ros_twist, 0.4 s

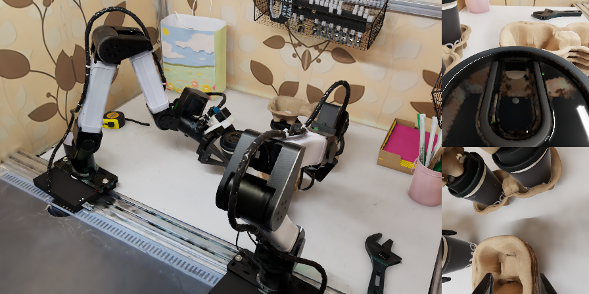R 274 -218 139, 62 42 -66, 8 -87 -48, 35. L 276 -2 64, 15 -92 -35, -99 -16 0, 92. Camera -533 -560 763, 66 49 -57, 60 -80 0

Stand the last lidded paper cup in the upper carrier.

right_twist: {linear: {x: 0.110, y: -0.064, z: -0.065}, angular: {x: 0.40, y: 0.15, z: -0.07}}
right_gripper: {position: 0.034}
left_twist: {linear: {x: 0.000, y: -0.001, z: 0.001}, angular: {x: 0.00, y: 0.00, z: 0.00}}
left_gripper: {position: 0.092}
